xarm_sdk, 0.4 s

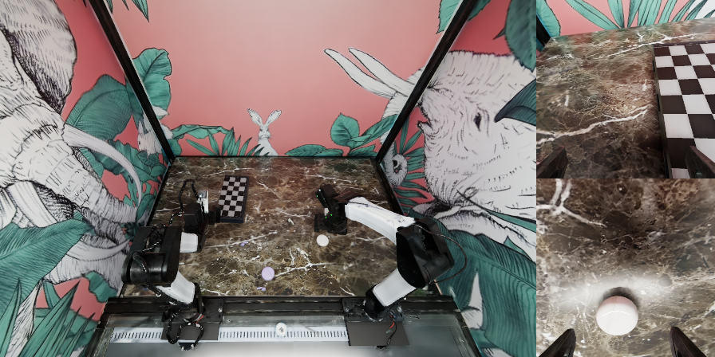R 273 -185 68, 11 -1 -99, -12 -99 0, 74. L 382 318 76, 89 4 -45, -1 -99 -12, 93. Camera -121 62 880, 63 -1 -77, -1 -100 1
right.set_servo_cartesian([272.5, -184.6, 68.3, -180.0, -6.5, -6.6])
right.set_gripper_position(672)
left.set_servo_cartesian([382.4, 318.0, 76.1, -165.3, -62.4, -13.8])
left.set_gripper_position(850)

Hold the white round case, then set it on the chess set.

right.set_servo_cartesian([255.7, -174.9, 69.4, -180.6, 0.8, -7.9])
right.set_gripper_position(667)
